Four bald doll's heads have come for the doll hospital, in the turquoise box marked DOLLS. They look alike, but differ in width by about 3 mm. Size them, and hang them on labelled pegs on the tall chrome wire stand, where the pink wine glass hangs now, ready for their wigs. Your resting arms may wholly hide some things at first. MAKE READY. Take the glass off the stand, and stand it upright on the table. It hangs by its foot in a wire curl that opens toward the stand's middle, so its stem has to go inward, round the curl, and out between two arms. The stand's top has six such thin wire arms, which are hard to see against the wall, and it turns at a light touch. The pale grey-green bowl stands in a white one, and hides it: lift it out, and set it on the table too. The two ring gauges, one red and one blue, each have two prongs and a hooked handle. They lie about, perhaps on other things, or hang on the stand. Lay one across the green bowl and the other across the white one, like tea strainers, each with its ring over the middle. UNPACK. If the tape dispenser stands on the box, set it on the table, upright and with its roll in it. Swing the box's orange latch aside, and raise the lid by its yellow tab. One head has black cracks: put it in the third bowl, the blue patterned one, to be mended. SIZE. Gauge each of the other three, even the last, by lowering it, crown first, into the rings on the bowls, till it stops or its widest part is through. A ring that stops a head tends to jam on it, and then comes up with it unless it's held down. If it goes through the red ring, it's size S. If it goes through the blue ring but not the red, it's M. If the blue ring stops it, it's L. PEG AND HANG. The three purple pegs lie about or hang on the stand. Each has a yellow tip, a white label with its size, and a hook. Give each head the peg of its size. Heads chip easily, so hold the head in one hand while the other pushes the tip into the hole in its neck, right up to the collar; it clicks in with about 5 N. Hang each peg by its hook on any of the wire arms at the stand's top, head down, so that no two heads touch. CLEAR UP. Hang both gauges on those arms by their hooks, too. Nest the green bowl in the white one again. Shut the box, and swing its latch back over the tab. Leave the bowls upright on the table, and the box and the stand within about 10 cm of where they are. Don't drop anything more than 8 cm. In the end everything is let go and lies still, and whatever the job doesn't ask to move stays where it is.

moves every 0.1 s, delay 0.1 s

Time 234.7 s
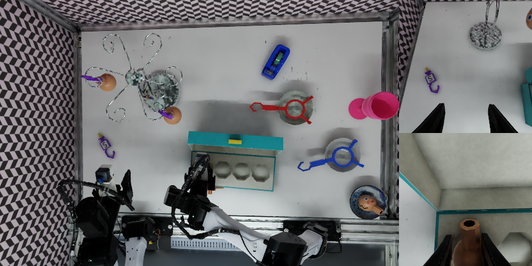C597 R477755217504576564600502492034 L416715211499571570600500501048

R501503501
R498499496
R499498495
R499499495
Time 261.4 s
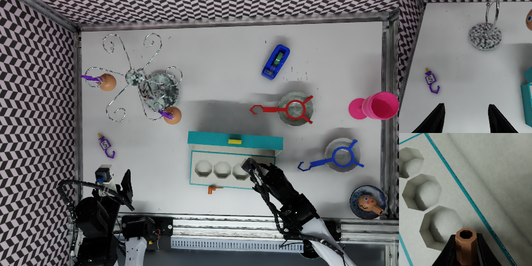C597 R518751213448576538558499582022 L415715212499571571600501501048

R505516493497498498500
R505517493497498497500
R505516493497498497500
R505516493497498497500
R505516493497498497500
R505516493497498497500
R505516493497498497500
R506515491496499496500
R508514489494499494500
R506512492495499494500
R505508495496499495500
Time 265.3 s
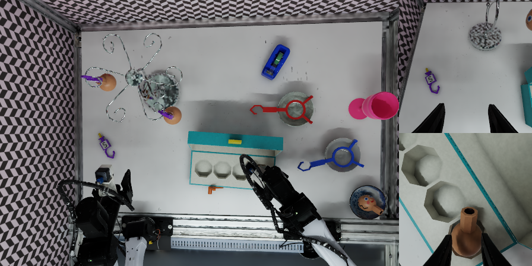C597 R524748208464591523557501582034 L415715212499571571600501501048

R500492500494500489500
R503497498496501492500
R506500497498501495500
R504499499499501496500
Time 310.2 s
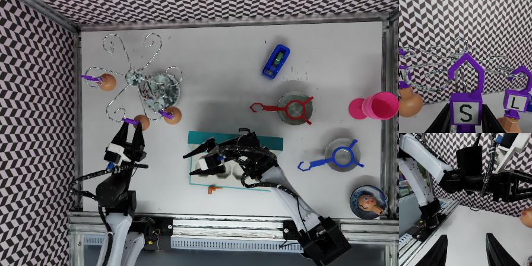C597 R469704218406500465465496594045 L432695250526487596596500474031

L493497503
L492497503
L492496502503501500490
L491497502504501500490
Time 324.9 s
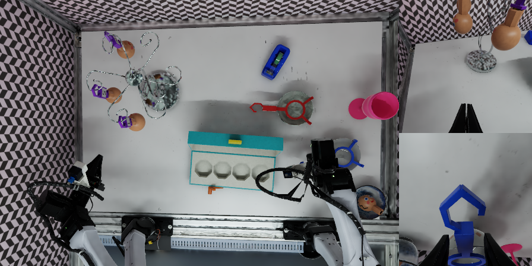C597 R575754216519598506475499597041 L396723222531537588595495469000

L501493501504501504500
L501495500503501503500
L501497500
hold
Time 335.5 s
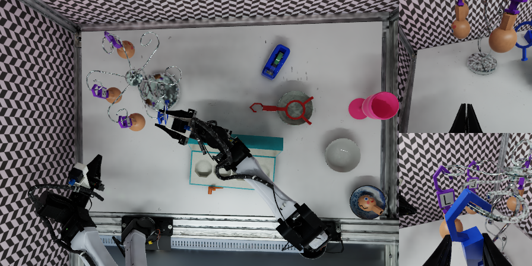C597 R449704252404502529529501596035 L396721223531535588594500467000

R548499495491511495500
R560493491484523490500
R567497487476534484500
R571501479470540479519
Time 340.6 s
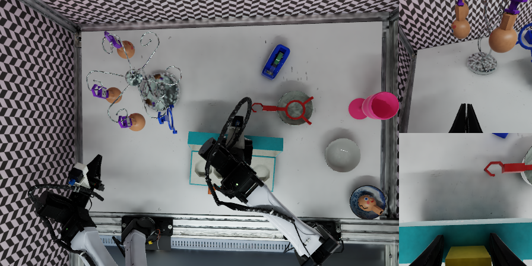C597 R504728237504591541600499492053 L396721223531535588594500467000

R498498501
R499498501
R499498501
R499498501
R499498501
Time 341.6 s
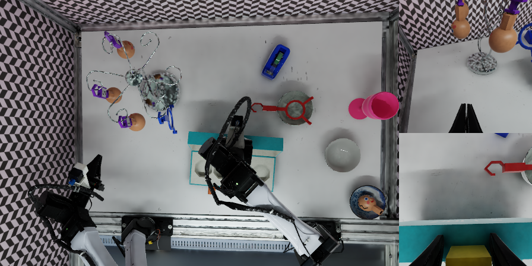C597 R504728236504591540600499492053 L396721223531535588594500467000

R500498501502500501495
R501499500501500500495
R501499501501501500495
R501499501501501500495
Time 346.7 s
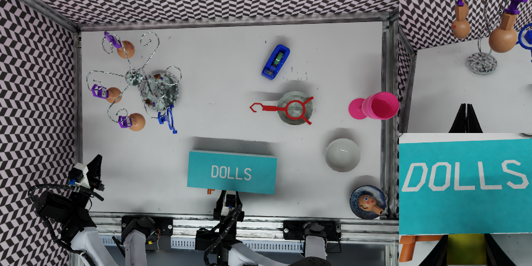C597 R501756190505563578600501493040 L396721223531535588594500467000

R500501501501500500510 L515526475472487492500
R505500500501501498511 L528531457459479492500
R510499500500503496505 L538531444451475493500
R512492489498502493500 L544525438448470496500
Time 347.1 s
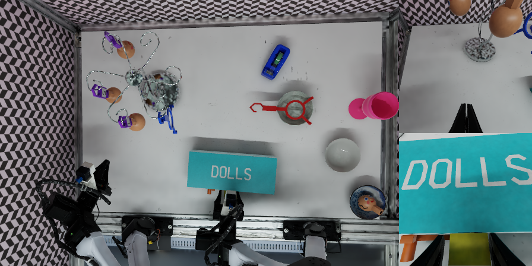C597 R500757190503563578600504493054 L403727216525554581597489478000

R513484478497500489500 L543522434448466498500
R513474472490491485500 L545519438450465499500
R513466470483483482500 L542517443454464500500
R520453483475472481500 L545515459465465501500
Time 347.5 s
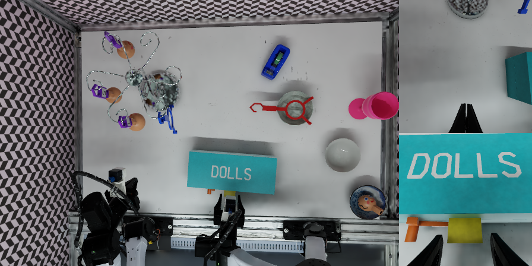C597 R501753184504567575600498496056 L426730200518584550598482495000

R520442493470463482500 L549515473476467501500
R517445515474455486500 L560517486496472501500
R513453532481450489500 L570516495514478500500
R515477548491446489500 L570519499529485500500
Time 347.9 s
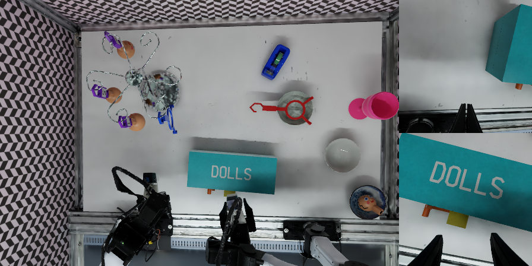C597 R506735187490583555597495525056 L449737189512596527599486507000

R512492557497443491500 L567522502538490500500
R516504562499442492500 L555522503537495502500
R519508564499442493500 L546519503533498502500
R522508562497443495500 L530512505525499502500
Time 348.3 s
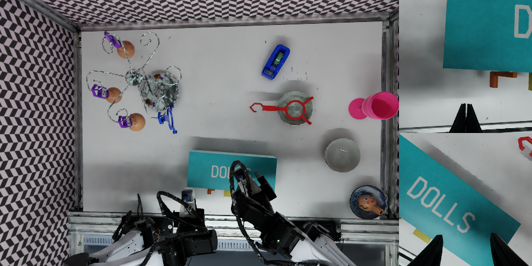C597 R517732208479588542581491559056 L471748182507587550600494497000

R523511559495444495500 L519508504519500503500
R519508558494445498500 L507502505512500503500
R517505554493446500500 L500498504507500503500
R517503550493450501500 L498494505505500501500
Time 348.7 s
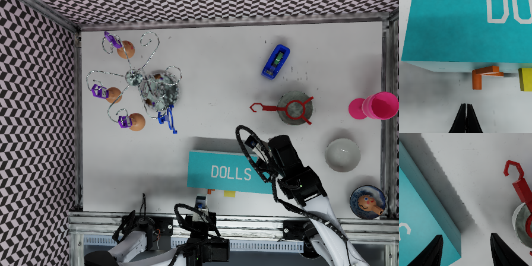C597 R529737232472592526551492586056 L477754181505580560600499494000

R519504547492455501500 L498493505505500501500
R517504538492462501500 L498493505505500501500
R515504532492469501500 L498493505505500501500
R509503524493479501500 L497493506505500501500
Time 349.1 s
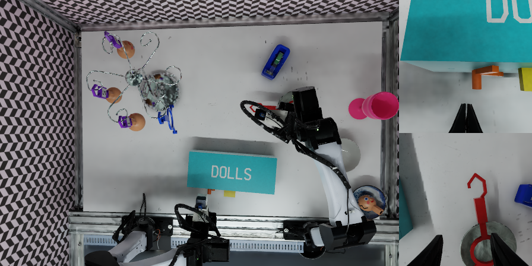C597 R537739256467594513518493598056 L477754181505580560600499494000

R504501521496487502500 L497493506505499501500
R499501506495492503500 L498494505505500501500
R497501495494495503500 L498495504503500501500
R496502490493496503500 L499496502
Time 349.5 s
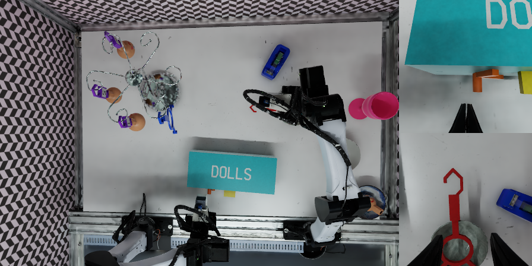C597 R540739265468594511506491599056 L477753182504578563600499494000

R496503490493497503500 L499498501
R495503492494497504500
R495504492494498504500
R496504494495498503500
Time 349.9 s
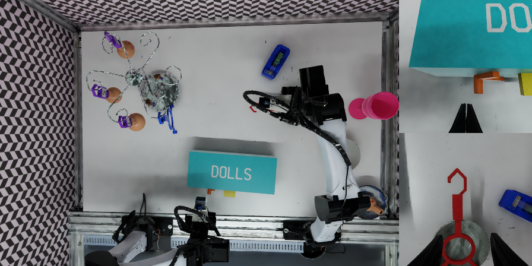C597 R540739264467594508504493600056 L477752182503577564600500494000

R498502496497499502500
R499500498
hold
hold
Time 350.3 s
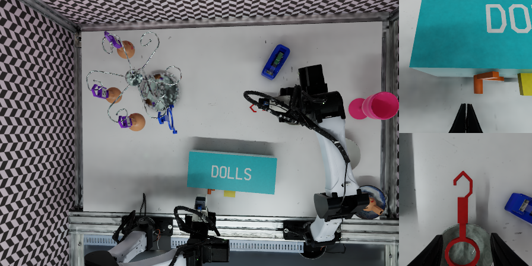C597 R539740263465593504503497600056 L477752182504577564600500494000

hold
hold
L506506505500502498500
L512512510500504496500
L510519515500504497500
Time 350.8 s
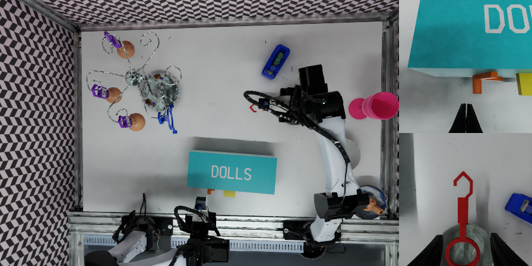C597 R539740263464593504503497600056 L478752183505577564600499494000

L504525517500503499500
L499524514500502501500
L496524511499501502500
L499518505498500504500
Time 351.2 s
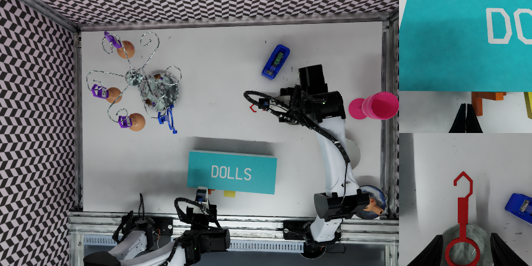C597 R539740263464593504503497600056 L478757188506576565600497493000

L501514500498499505500
L504506497498500505500
L507497497498500503500
L508493498
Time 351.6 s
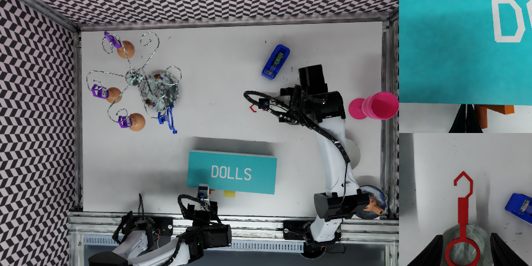C597 R539740263465593504503497600056 L478759189503576565600501494000

L508493497
L511495496
L513496496498500500500
L513498496
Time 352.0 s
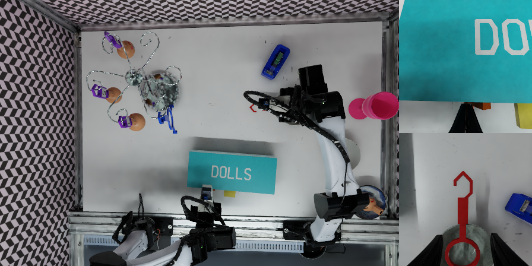C597 R539740263464593504503497600056 L482754190503576565600500494000

L514500496
L518501496499501500500
L521502496
L518503496499501497500
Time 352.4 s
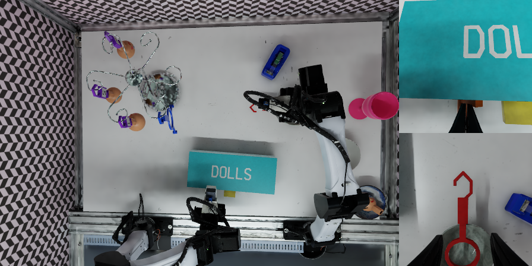C597 R539740263464593504503497600056 L484752189501576565600503494000

L515505497498500497500
L510507497498500497500
L509508497498500497500
L509508497498500497500
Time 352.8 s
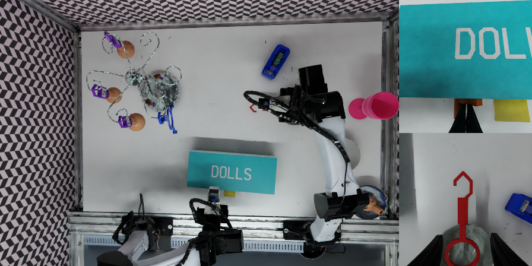C597 R539740263464593504503497600056 L486751189502576565600503494000

L509508497498500497500
L509508497498500497500
L508508497498500497500
L507508498497500498500
L507508498497500498500
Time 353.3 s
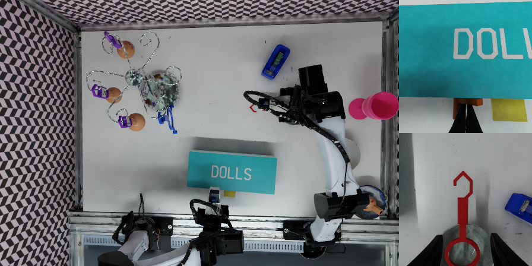C597 R539740263465593504503497600056 L487751189502575566600502494000

L506508498497500498500
L506508497497500498500
L505508497
L505508497
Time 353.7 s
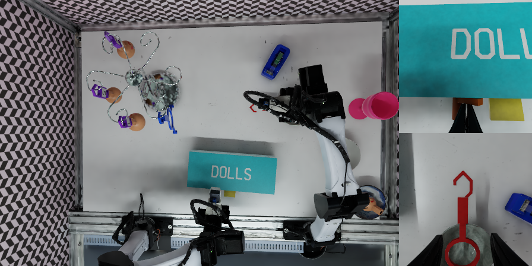C597 R539740263465593504503497600056 L488751189503575566600502494000

L504508497
L502508498
L497503500
L493499502
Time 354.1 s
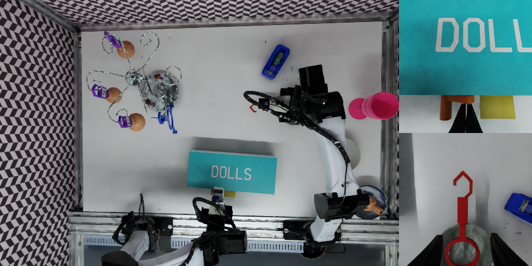C597 R539740263465593504503497600056 L491753188506578563600498493000

L492498502502500503500
L492498502502500503500
L493498502502500503500
L494497502
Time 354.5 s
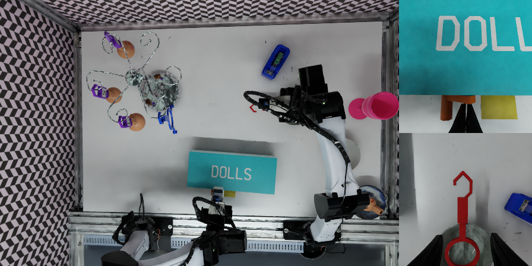C597 R539740263465593504503497600056 L490754188506578563600498493000

L496496502
L498496502
L499497501
L500498501
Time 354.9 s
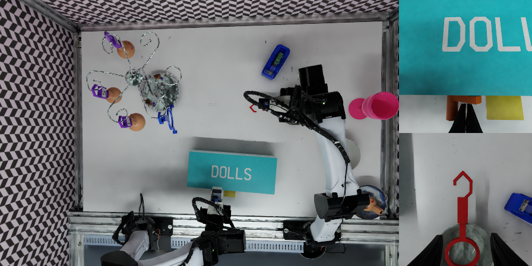C597 R539740263465593504503497600056 L489753188504577563600500493000

hold
hold
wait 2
L492491489498498502500
L483482479496496505500
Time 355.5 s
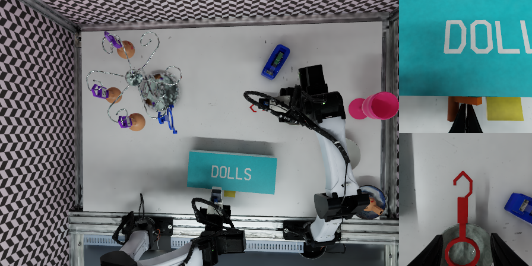C597 R539740263465593504503497600056 L488753188504577564600501494000

L481473473494496504500
L482469471491497501500
L485482484495499497500
L488495495501501495500
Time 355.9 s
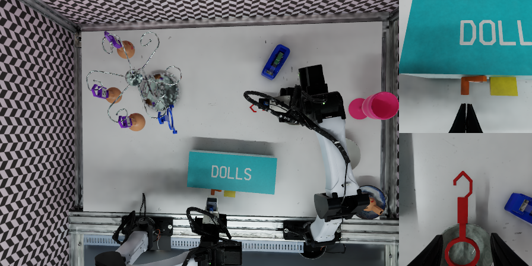C597 R539740263465593504503497600056 L485745182502578562600501495000

L485511501503501498500
L482519502503501502500
L491513502
L500505501
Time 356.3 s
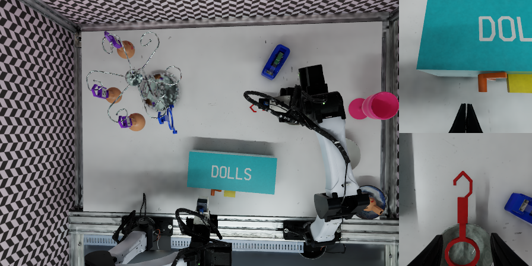C597 R539740263465593504503497600056 L478748182502578563600501495000

L506500500
L505499500
L504500500
L503500500
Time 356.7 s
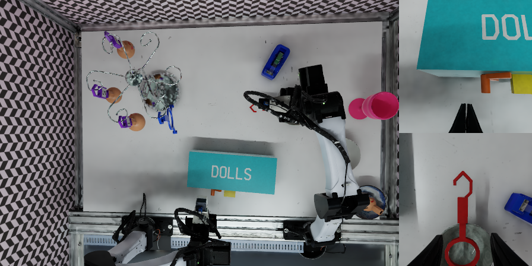C597 R539740263465593504503497600056 L478748182503577564600501495000

L503500499
hold
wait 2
L507506505500502498500
L514512510500504496500
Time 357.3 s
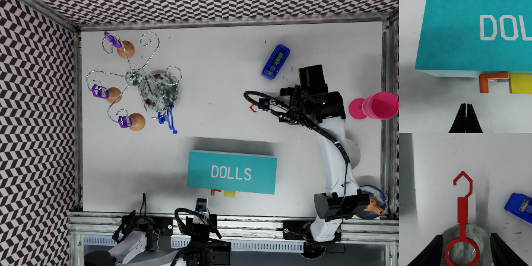C597 R539740263465593504503497600056 L478748182504577564600500494000

L512518515501504497500
L507523518
L503522516500500500500
L500520513499499501500
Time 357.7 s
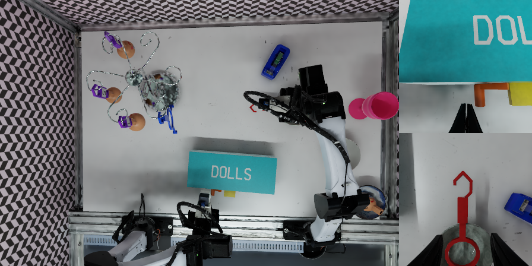C597 R539740263465593504503497600056 L480753186507576565600498492000

L503513507499498502500
L505508502498498503500
L508502499498499503500
L513495498
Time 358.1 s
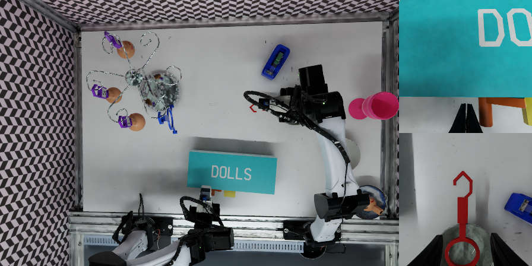C597 R539740263465593504503497600056 L480756189504576565600501493000

L515492498
L515494498
L519495498
L524495497499499496500
